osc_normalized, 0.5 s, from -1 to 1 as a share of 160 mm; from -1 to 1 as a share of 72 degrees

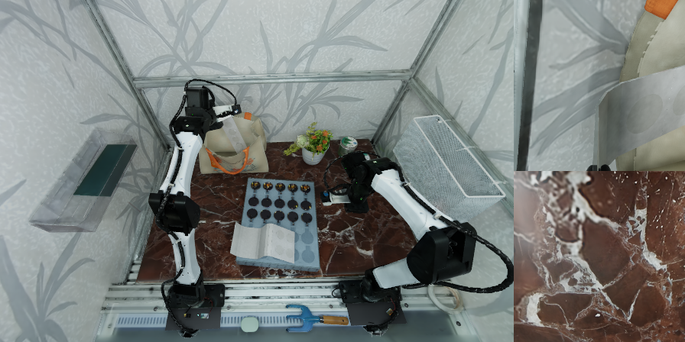R 248 -256 154, -1 -1 -100, 99 -12 -1, 7. L 585 224 354, 88 -12 -47, -48 -19 -85, 0. Camera -106 65 881, 60 1 -80, -2 -100 -3

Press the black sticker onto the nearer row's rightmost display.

[0.000, 0.000, 0.000, 0.000, 0.000, 0.000, 0.86, -0.002, -0.003, -0.003, 0.000, 0.000, 0.000, 1.00]
